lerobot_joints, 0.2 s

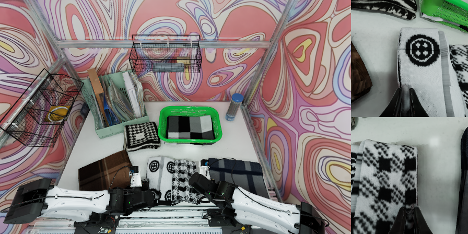R joints 60 45 22 -36 21 59, 150 -160 62, 55 24 -80, 2 -96 -27, 9. L joints -82 69 26 -19 -44 -78, 146 88 67, 73 -22 -65, -1 -95 32, 9. Camera -116 -60 888, 63 0 -78, 0 -100 -1
{"right_j1.pos": 60.2, "right_j2.pos": 45.4, "right_j3.pos": 21.6, "right_j4.pos": -35.7, "right_j5.pos": 21.4, "right_j6.pos": 58.6, "right_grip.pos": 9, "left_j1.pos": -82.2, "left_j2.pos": 68.8, "left_j3.pos": 25.9, "left_j4.pos": -19.2, "left_j5.pos": -43.9, "left_j6.pos": -78.0, "left_grip.pos": 10}

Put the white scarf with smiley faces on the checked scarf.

{"right_j1.pos": 61.0, "right_j2.pos": 45.0, "right_j3.pos": 23.2, "right_j4.pos": -37.8, "right_j5.pos": 23.3, "right_j6.pos": 60.3, "right_grip.pos": 0, "left_j1.pos": -82.6, "left_j2.pos": 68.2, "left_j3.pos": 27.5, "left_j4.pos": -21.2, "left_j5.pos": -46.9, "left_j6.pos": -78.8, "left_grip.pos": 0}
